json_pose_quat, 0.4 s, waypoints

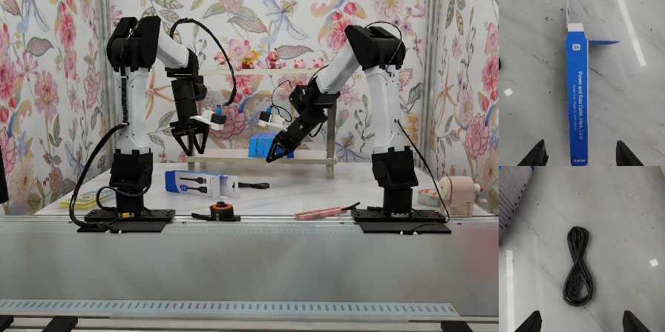R 331 -25 94, 14 67 -73, 98 -21 -1, 62. L 252 191 125, -12 -18 -98, -90 43 3, 54. Camera -1071 -17 333, 98 4 -19, 4 -100 -1
{"right": {"position": [0.331, -0.025, 0.094], "rotation": [0.238, -0.724, -0.582, -0.284], "gripper": 0.062}, "left": {"position": [0.252, 0.191, 0.125], "rotation": [0.099, 0.533, -0.839, 0.042], "gripper": 0.054}}

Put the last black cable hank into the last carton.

{"right": {"position": [0.323, -0.027, 0.095], "rotation": [0.244, -0.718, -0.588, -0.283]}, "left": {"position": [0.256, 0.190, 0.128], "rotation": [0.090, 0.535, -0.838, 0.054], "gripper": 0.053}}
